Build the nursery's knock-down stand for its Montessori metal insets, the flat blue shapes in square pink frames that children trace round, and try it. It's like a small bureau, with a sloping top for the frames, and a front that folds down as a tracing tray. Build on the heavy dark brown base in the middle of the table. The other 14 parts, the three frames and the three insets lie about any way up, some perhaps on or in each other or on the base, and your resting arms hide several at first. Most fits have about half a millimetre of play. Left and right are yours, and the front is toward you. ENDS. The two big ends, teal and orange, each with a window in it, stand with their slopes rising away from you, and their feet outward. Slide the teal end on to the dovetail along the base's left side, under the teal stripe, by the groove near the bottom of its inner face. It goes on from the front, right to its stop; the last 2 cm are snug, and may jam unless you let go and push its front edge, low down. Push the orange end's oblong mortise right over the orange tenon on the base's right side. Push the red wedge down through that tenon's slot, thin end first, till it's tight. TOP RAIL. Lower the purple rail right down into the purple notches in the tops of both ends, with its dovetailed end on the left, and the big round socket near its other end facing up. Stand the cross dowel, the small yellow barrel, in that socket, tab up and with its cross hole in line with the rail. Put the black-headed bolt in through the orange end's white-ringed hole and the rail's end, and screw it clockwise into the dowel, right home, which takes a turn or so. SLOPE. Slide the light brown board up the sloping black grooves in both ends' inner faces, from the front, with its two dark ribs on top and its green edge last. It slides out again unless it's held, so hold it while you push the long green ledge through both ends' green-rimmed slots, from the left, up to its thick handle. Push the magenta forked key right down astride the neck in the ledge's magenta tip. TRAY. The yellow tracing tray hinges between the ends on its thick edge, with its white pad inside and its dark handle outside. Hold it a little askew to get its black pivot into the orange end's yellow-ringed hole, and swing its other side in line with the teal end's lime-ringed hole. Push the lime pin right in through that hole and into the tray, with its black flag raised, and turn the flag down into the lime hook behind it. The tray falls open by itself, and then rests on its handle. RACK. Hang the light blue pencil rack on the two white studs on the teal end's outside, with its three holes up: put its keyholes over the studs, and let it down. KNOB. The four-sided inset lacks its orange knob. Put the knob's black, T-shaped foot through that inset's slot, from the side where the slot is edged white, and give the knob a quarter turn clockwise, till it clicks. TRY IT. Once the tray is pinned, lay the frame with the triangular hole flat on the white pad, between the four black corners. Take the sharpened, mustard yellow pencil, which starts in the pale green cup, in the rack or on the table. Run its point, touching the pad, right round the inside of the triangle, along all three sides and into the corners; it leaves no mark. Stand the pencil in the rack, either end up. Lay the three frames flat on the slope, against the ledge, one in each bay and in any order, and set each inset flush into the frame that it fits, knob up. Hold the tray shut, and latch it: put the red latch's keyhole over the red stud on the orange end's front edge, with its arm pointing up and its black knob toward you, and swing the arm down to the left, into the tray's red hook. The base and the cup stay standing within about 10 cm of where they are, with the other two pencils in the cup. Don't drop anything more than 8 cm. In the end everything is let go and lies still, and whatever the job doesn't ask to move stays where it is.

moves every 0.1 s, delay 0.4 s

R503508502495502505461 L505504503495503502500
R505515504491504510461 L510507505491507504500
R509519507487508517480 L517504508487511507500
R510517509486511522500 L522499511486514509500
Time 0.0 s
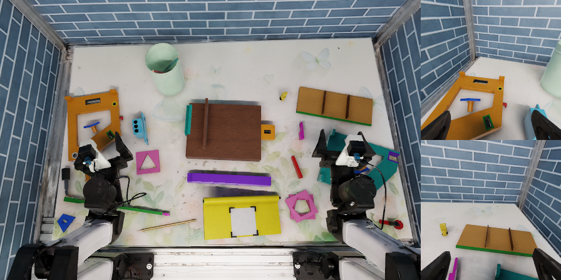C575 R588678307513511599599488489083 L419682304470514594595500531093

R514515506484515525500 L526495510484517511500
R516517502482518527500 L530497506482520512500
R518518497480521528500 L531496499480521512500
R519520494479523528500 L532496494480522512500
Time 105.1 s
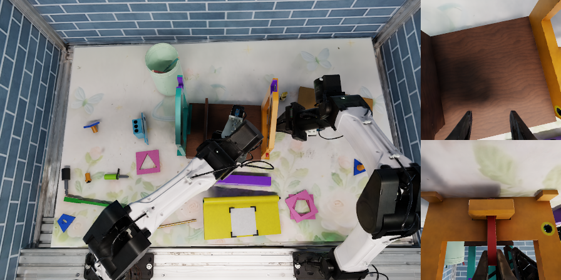C575 R544695317429570505495501400008 L514694306514586548596500473044

R503517494496500497492
R504519493495500496492
R504522491495500496492
R504522491494500496492
R504525490494500495492
R505528489493500494492
R505528488492500494492
R500500500500500500492
hold
hold
R501502500
R501502500500500499514
R501502500500500499512
R501502500500500499510
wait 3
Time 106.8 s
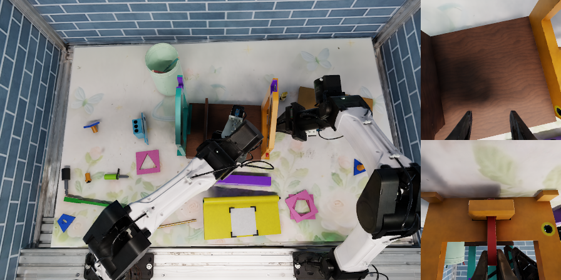C575 R545695317429570505495501400020 L514694306514586548596500473044

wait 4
R511486500502499500522 L499501495498508503500
R522472501505498500522 L499501489496515506500
R530468506514492495512 L498502481494526509500
R535467512524487491500 L497501475493534511500
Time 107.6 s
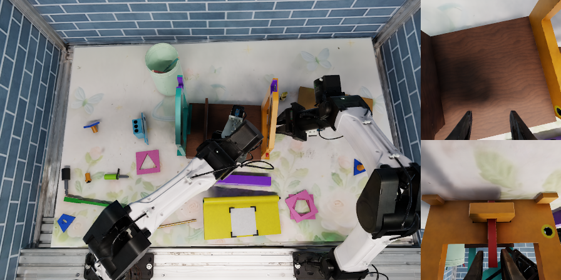C575 R545695317430571505495501400020 L514694306514586548596500473044

R523479513532478487500 L497499470492541511500
R511490512537472485500 L496495467492545511500
R507494516540470483500 L496490466493547508500
R506494521542469482500 L496488465493549506500
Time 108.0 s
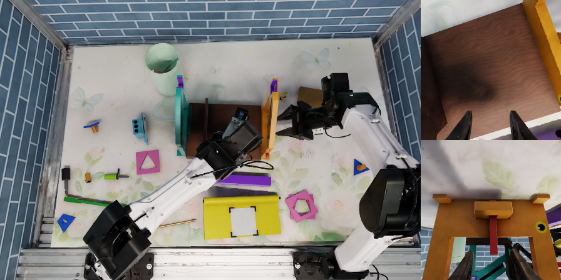C575 R552691319432573508501511401041 L513697301515590540587507451044

R508492524543468480500 L495489464493549504500
R510489527545468479500 L496490464493549503500
R512487528545468477500 L496491465494547501500
R512486528545468476500 L496491466494545499500
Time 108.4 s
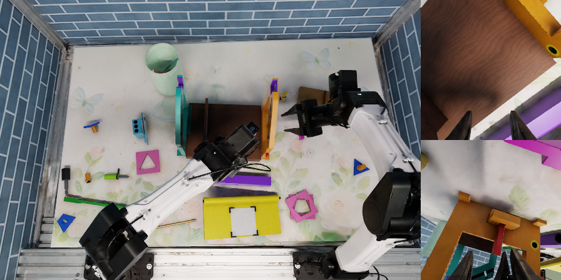C575 R554694321440579513530538412041 L512697293519595525558510419044

R512484531545468474500 L497492471495538497500
R512483532545468473500 L498491475496531496500
R512481533544468471500 L500494481497522495500
R512479535544469470500 L502497485497516495500
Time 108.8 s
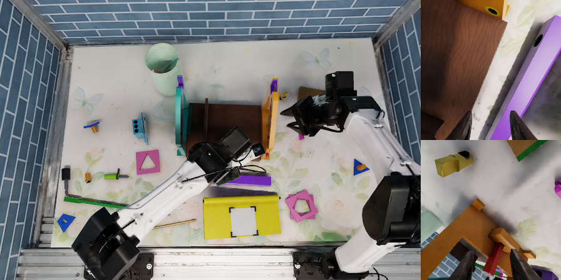C575 R556695325448582523557554438041 L511696285522597511522506403044

R512477535543469468500 L503499489498510495500
R512476536542470467500 L504500493498505495500
R511475534540473468500 L505501495499503496500
R511474533538475469500 L506500496499502496500
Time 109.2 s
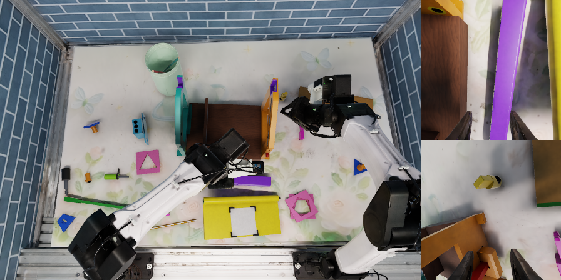C575 R558697329459583537583551478041 L509697280524597503498503400044

R509474529533479473500 L506498496499502496500
R507473527529483477500 L505498495498502496500
R505474525524488483500 L504498495498502496500
R502478522519492488500 L504498495498502496500
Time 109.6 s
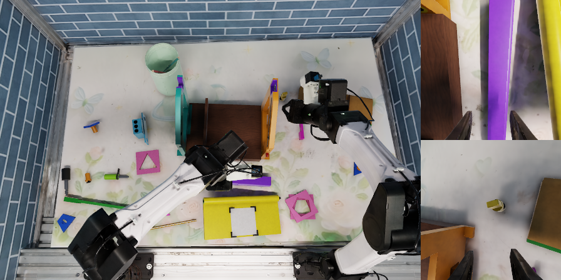C575 R561700334470580552595523519041 L509699280524597502495503400044

R501481520515495493500 L504498495498502496500
R500485518512497496500 L505497495498502496500
R500490515509499498500 L504496496498501497500
R499494513507499498500 L503496498
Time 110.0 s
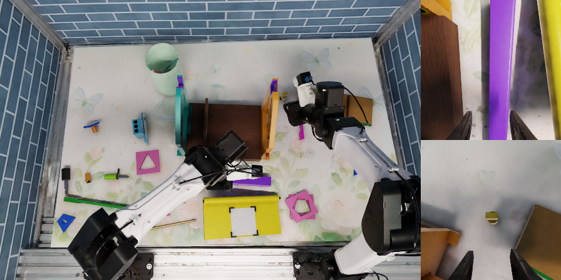C575 R562700337475577559595506532041 L509699280524597502495503400044

R500495511505499498500 L502496499
R499494510505499498500 L501496500
R500490510506500499500 L501496500
R500488511506500499500 L500497501
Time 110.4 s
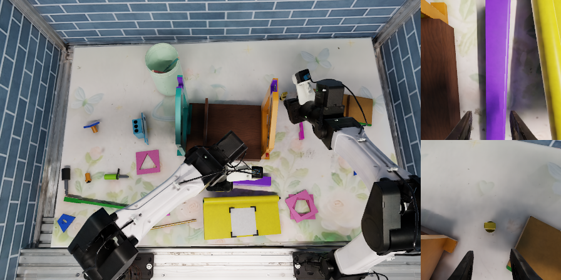C575 R562700340475574562594503534041 L510700278527596499494501400044

R500488511506500499500 L500497501
R500488510506500499500 L500497501
R500489510506500499500 L500497501
R500490508505499499500 L500498501
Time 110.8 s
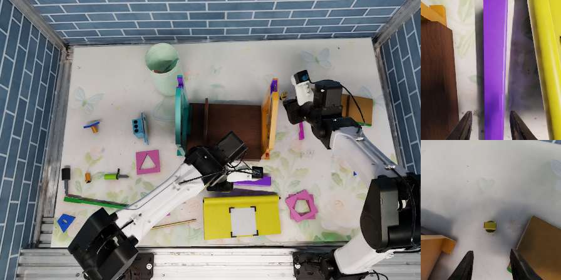C575 R562701340476575562594503534041 L510700278527596499494500400044

R500492506504499499500
R500494504
R500495503
R500496502
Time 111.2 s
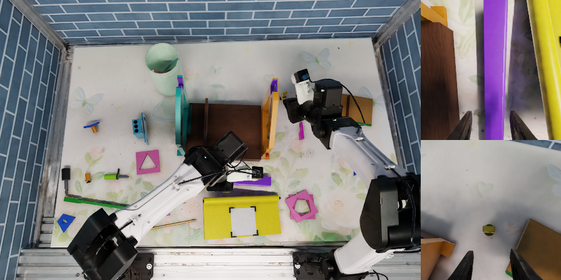C575 R562699341476573565594500534041 L510699278528596499494501400044

R500498500
hold
hold
hold
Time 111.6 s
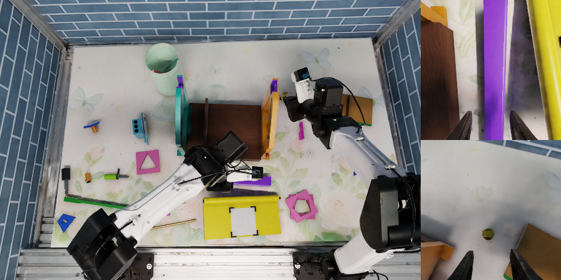C575 R562698342476571566594499535041 L510699278527596499494501400044

hold
R496502505500502501500 L502506499
R492504511501504502500 L504512498
R491510515501504502500 L505518497
R492517515500503502500 L505524496499500501500
R496521510499503502500 L503530495
R498519508498503502500 L503534494498500502500
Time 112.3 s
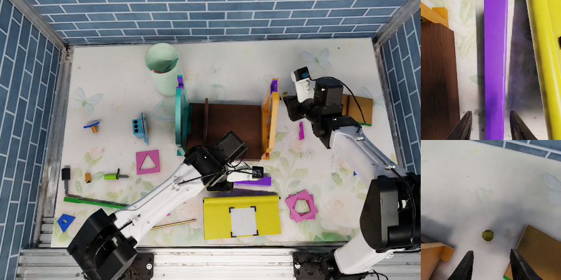C575 R561697343476571567594499535041 L511699279528596499494501400044

R498513506 L501535493497500503500
R498508505 L500533493497500503500
R499506503 L500527494497500503500
R499506502 L500524494497500503500
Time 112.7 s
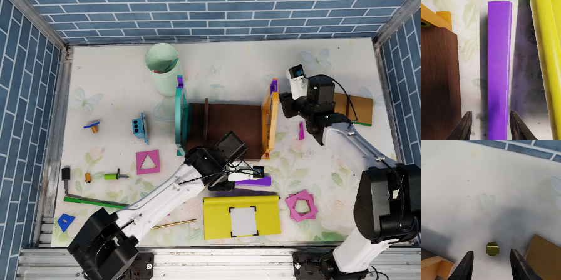C575 R559702347476571567594500534041 L512702279529596500494502400044

R499506502 L499522494497500503500
R500507501 L499520493497500503500
R500507501 L499519493498500503500
R500506500 L499519493498500503500
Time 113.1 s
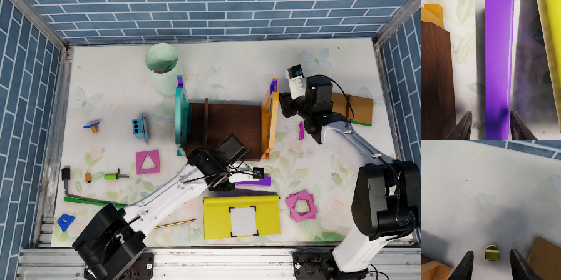C575 R558702348476570567594500534041 L512705279529596500494502400044

R500504500 L498519493498500503500
R500500501 L497517494498500503500
L497511497
L499503500
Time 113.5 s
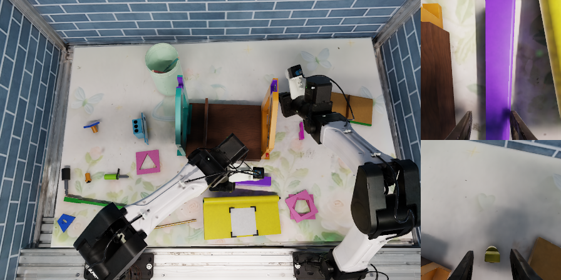C575 R558704348476571567595501533041 L513706279529596500494502400044

hold
hold
R500502499
hold
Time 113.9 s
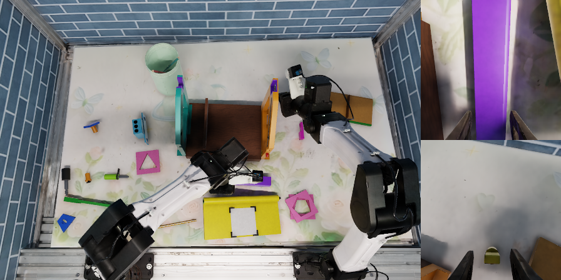C575 R558704348476570567595501532041 L512710277526596498494499400044

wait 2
R500501499500500499460 L500499500500500500460
R500501499500499499460 L500499500500500500460
R500501499500499499481 L500499500500500500471
R500501499500499500486 L500499500500500500471
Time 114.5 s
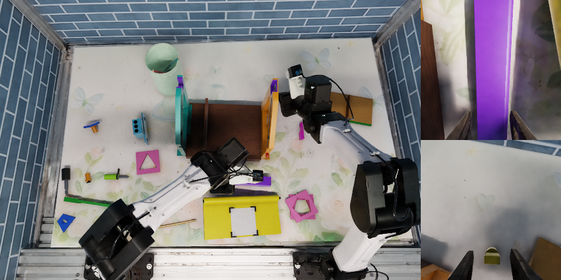C575 R558704348476570567595501532030 L512710277526596498494500400037

R500501499500500500486 L500499500500500500471
R500501499500500500486
hold
hold
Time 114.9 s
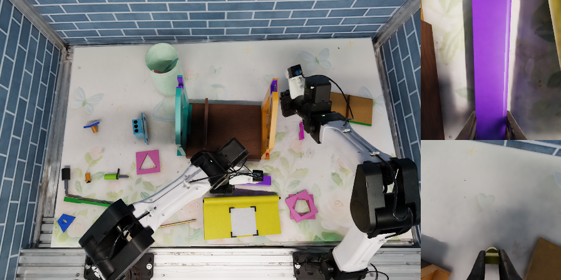C575 R558704348477570567595501532015 L512710277526596498494500400030

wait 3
R500501499
hold
hold
R499487497499499500490 L503480500500502498490
R498474494498499499490 L506460499501503497490
R494455488497495499490 L491448504504504495490
R491437483498492499490 L476440508507504493490
R491420481501491500490 L465436508510505491490
R491415478501491501490 L459439508511505491490
R492420475500491501490 L458446502512507491490
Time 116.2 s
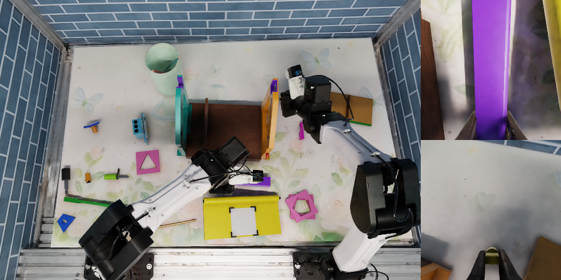C575 R558701346477573564594501533015 L511703277526596498493500400030

R492427472498491501490 L460449498513508492490
R491432470497491501490 L460450496516509492490
R491433470498491501490 L460449498520509492490
R491438473499492501490 L461447504528509492490
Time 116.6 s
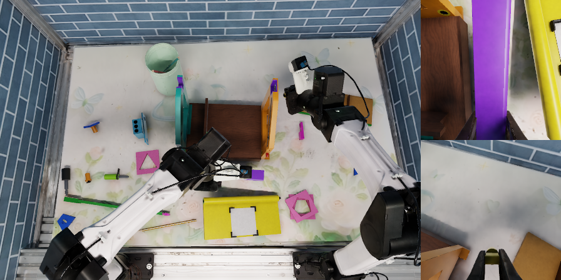C575 R556678342473571565592500539015 L498684280534594510491514401030

R492445475500492501490 L463444510534509493490
R494456479500494501490 L474440525541508494490
R495464481500495502490 L484436539547506495490
R496470483500495502490 L497433552550503496490
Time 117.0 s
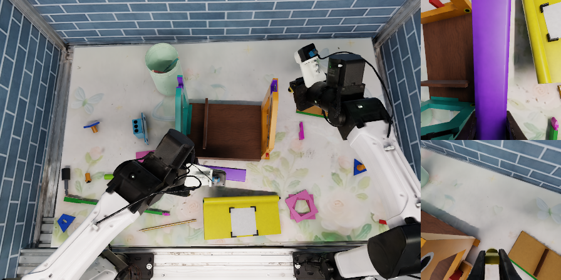C575 R554660337469572563589500545015 L483668279541587527488534407030

R496471485502496502490 L503430560551500497490
R496471488503496502490 L512429566550498496490
R496471489504497502490 L516427568549496496490
R496472491504497502490 L523434569545494495490
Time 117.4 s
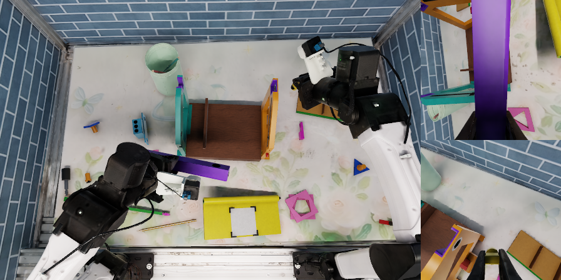C575 R554655334467573560588501547015 L477654286546571554485566427030

R496474492504497502490 L527438567542492494490
R497475493504497502490 L533444563539491492490
R497476493504497502490 L535444561538491490490
R497476493504498502490 L537448556537490487490
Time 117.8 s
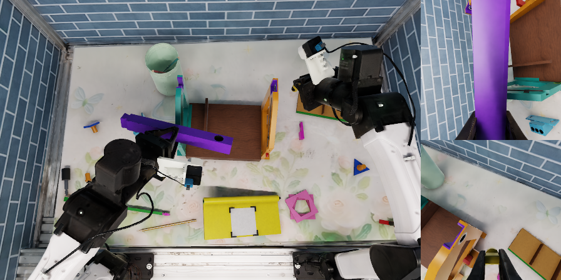C575 R553653333467573559588501548015 L480643301544550575485586451030

R497477493504498502490 L538449552537490485490
R497479495504498502490 L537454543534490484490
R498485496503499501490 L535458536532490483490
R498495498 L526461526528491484490
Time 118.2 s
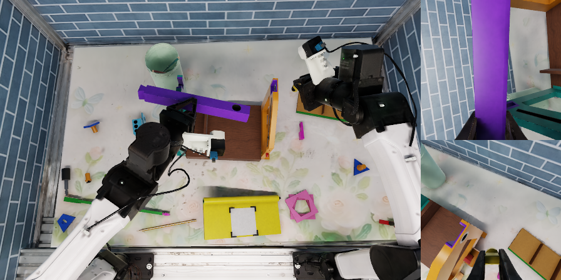C575 R553651332466573560587501549015 L494645320539531587486595472030

R499503499 L519463519525493484490
R500505500 L510464512521494486490
R501505501 L505466509518496487490
R501504501 L502471506515497489490
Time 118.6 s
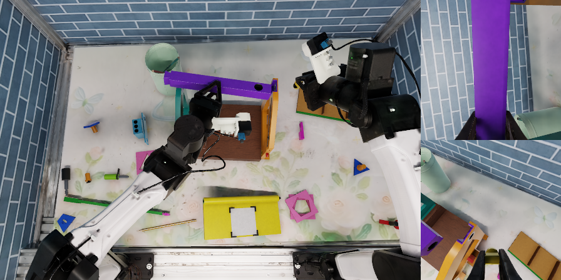C575 R552646331464570562587500550015 L507651330535515592491599487030

R501504501 L501478505512498491490
R501504501 L500484503510498494490
R501504501 L500490502508499495490
R501504501 L500488501507499495490
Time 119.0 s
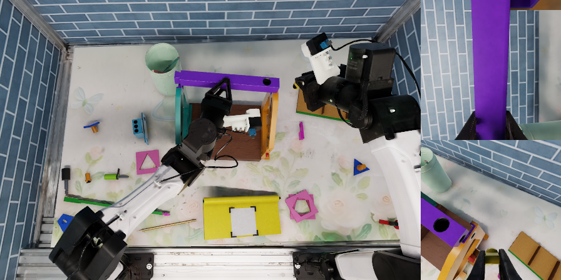C575 R552646330464570562586500550015 L509652332533508594495600493030

R501504501 L500486501507499495490
R501504501 L499483501507499495490
R501504501 L499483501507499495490
R501504501 L499483501507499495490
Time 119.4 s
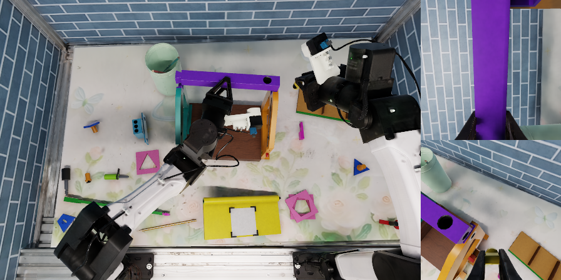C575 R552646330464570562586500550015 L509654333533507594495600494030

R501504501 L499483501507499495490
R501504501 L500484501507499495490
R501503501 L500485500506499495490
R501502501 L500488500505500496490
R501502501 L500491500504500497490
R500501501 L500494500
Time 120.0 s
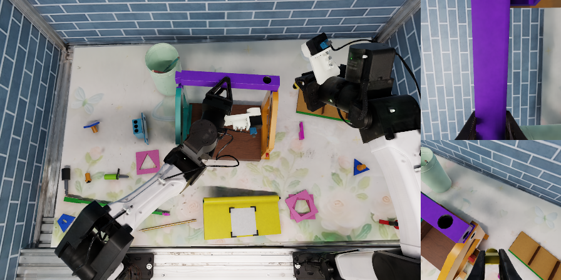C575 R552646330464570562586500550015 L509652333532505595497600496030

hold
hold
L500503500
L500503500
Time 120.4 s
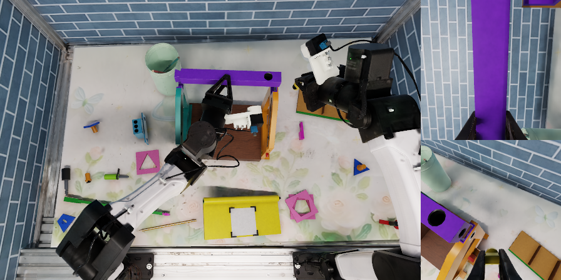C575 R552647330464571561587500550015 L509649333532499595500600501030

L500503500
L500502500
L500502500
L500502500
L500502500
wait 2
L499510500498500502490
L498518501497499503490
L498517501497499503490
L499511501
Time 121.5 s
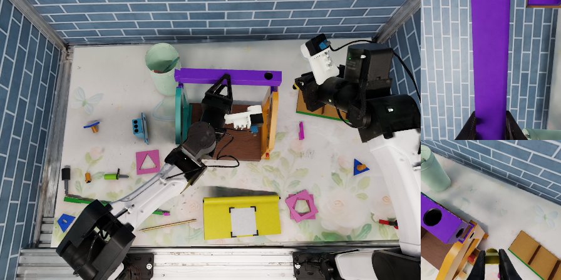C575 R552647331465571561587500550015 L509649333532499595500600501030

L499502501
L499497501
L499497501
L499498501
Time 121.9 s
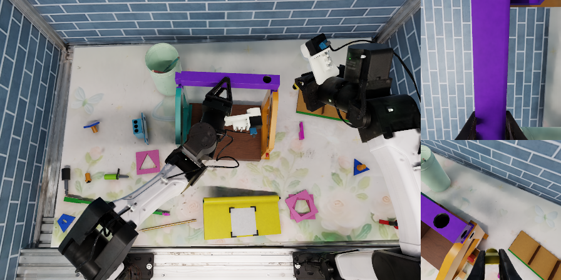C575 R552647331465571561587500550015 L509654333532502595497600498030

L499498501
L499497501
L499498501
L500498500
L500498500
L500498500
